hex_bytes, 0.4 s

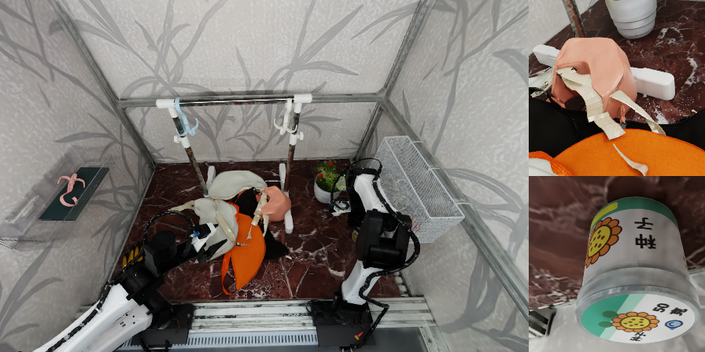R 369 758 403, 38 91 -19, 42 2 91, 84. L -160 667 313, 73 30 61, 57 21 -79, 54. Camera 897, -1 76 65, 100 1 0

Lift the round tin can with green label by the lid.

7BA84897B7FC81681100C800800800800800800684
